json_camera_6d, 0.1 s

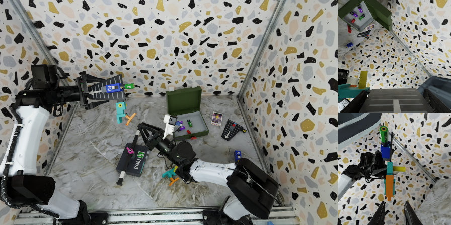R -102 53 667, -75 -66 8, 19 -10 98, 27. L -255 -83 667, 81 -16 56, -18 -98 -2, 77. Camera 884, 0 -64 -77
{"right": {"position": [-0.102, 0.053, 0.667], "rotation": [0.633, -0.747, -0.202, 0.194, -0.099, 0.976], "gripper": 0.027}, "left": {"position": [-0.255, -0.083, 0.667], "rotation": [-0.556, 0.081, 0.827, -0.181, -0.983, -0.025], "gripper": 0.077}}

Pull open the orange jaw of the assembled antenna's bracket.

{"right": {"position": [-0.100, 0.044, 0.655], "rotation": [0.695, -0.695, -0.183, 0.166, -0.092, 0.982], "gripper": 0.028}, "left": {"position": [-0.255, -0.083, 0.667], "rotation": [-0.556, 0.081, 0.827, -0.181, -0.983, -0.025], "gripper": 0.035}}
